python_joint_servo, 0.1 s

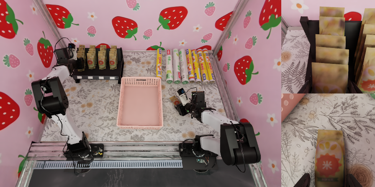R joints 5 68 18 -2 -15 -19, 263 -239 27, 57 32 -76, 48 -88 -1, 53. L joints 14 111 79 -6 12 10, 532 401 141, 80 -2 -60, -3 -100 -1, 52. Camera -167 -3 889, 51 1 -86, -1 -100 -1
right.servo_j([0.095, 1.194, 0.313, -0.034, -0.266, -0.335])
right.gripper.move(0.053)
left.servo_j([0.238, 1.929, 1.383, -0.105, 0.206, 0.173])
left.gripper.move(0.052)

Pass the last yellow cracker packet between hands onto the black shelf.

right.servo_j([0.103, 1.236, 0.286, 0.036, -0.248, -0.327])
right.gripper.move(0.048)
